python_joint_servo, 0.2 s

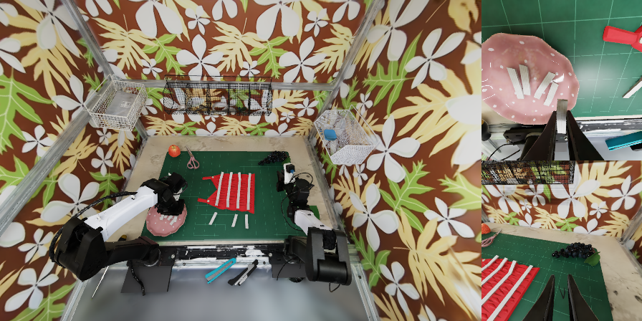R joints -7 66 15 39 -21 -5, 344 -283 156, 95 24 -21, 24 -97 0, 20. L joints -27 73 47 -63 0 -25, 171 218 80, -1 1 -100, -5 -100 -1, 12. Camera -119 -60 880, 60 -3 -80, -2 -100 2
right.servo_j([-0.130, 1.155, 0.255, 0.687, -0.364, -0.079])
right.gripper.move(0.020)
left.servo_j([-0.471, 1.278, 0.819, -1.104, 0.004, -0.428])
left.gripper.move(0.012)

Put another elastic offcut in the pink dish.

right.gripper.move(0.019)
left.servo_j([-0.301, 1.240, 0.779, -1.085, -0.001, -0.211])
left.gripper.move(0.000)
